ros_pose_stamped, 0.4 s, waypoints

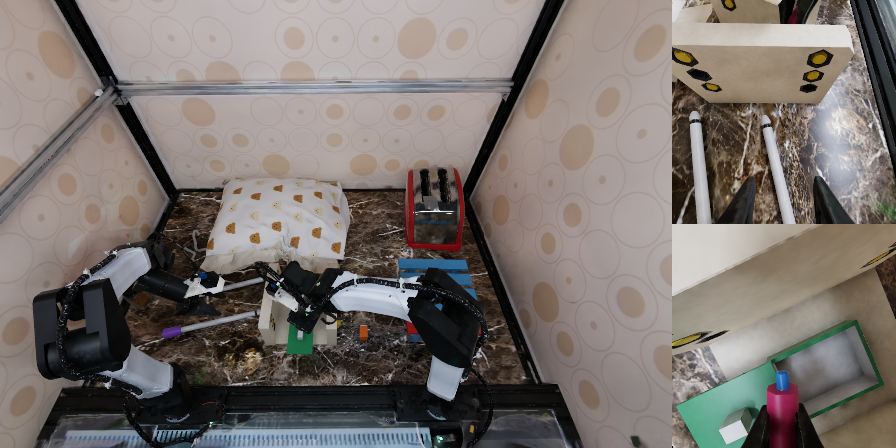R 196 31 74, 18 31 -93, 90 -44 2, 19. L 213 243 115, -3 -71 -71, -100 3 1, 40. Camera -151 -56 866, 64 -1 -76, -1 -100 0
right_pose: {position: {x: 0.1964, y: 0.0313, z: 0.0744}, orientation: {x: -0.834, y: -0.521, z: -0.162, w: 0.087}}
right_gripper: {position: 0.0191}
left_pose: {position: {x: 0.2131, y: 0.2429, z: 0.1147}, orientation: {x: 0.645, y: -0.662, z: 0.262, w: 0.278}}
left_gripper: {position: 0.0402}

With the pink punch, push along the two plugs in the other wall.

right_pose: {position: {x: 0.1766, y: 0.0429, z: 0.0893}, orientation: {x: -0.713, y: -0.669, z: -0.151, w: 0.146}}
right_gripper: {position: 0.0077}
left_gripper: {position: 0.0399}
